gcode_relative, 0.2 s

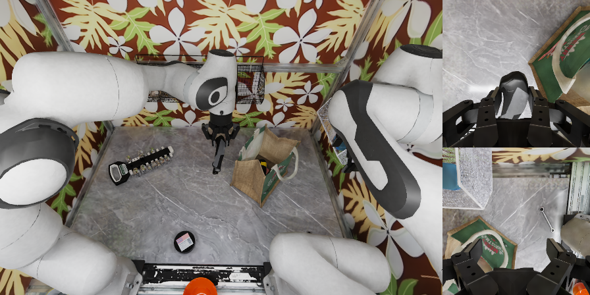R 270 -411 381, 4 -2 -100, -100 0 -4, 85. L 406 -55 279, -11 1 -99, 5 -100 -1, 35. Camera -114 -61 887, 63 0 -77, 2 -100 1

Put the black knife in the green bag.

T2 G91 G1 X4.3 Y-30.7 Z21.5 A0.1 B-3.0 C-0.1 S0.4
